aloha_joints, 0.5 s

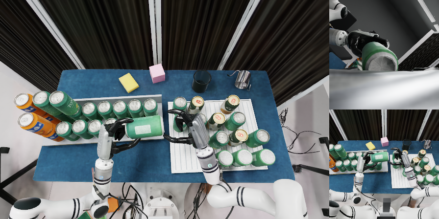R joints 34 -106 15 -86 -98 90 17, 366 -25 314, 2 99 15, 67 -12 73, 84, tips -28 78 137, -35 147 143, -42 84 99, -60 84 95, -65 80 62. L joints -24 -109 -11 -87 101 100 -8, 348 85 311, 24 -96 17, 60 28 75, 61, tips 18 84 133, 32 135 144, 34 83 89, 46 79 72, 62 74 65. Camera 198 -12 861, 38 0 -93, 1 -100 0
[-0.422, -1.903, -0.190, -1.513, 1.765, 1.749, -0.135, 0.61, 0.018, 0.084, 0.133, 0.032, 0.135, 0.144, 0.034, 0.083, 0.089, 0.046, 0.079, 0.072, 0.062, 0.074, 0.065, 0.586, -1.847, 0.257, -1.498, -1.713, 1.572, 0.289, 0.84, -0.028, 0.078, 0.137, -0.035, 0.147, 0.143, -0.042, 0.084, 0.099, -0.060, 0.084, 0.095, -0.065, 0.080, 0.062]

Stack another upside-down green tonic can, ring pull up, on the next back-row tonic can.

[-0.403, -1.629, -0.172, -1.624, 1.727, 1.671, -0.117, 0.14, 0.018, 0.084, 0.133, 0.032, 0.135, 0.144, 0.034, 0.083, 0.089, 0.046, 0.079, 0.072, 0.062, 0.074, 0.065, 0.499, -1.541, 0.175, -1.556, -1.766, 1.571, 0.372, 0.91, -0.028, 0.079, 0.136, -0.035, 0.147, 0.143, -0.042, 0.084, 0.099, -0.060, 0.084, 0.095, -0.065, 0.080, 0.062]
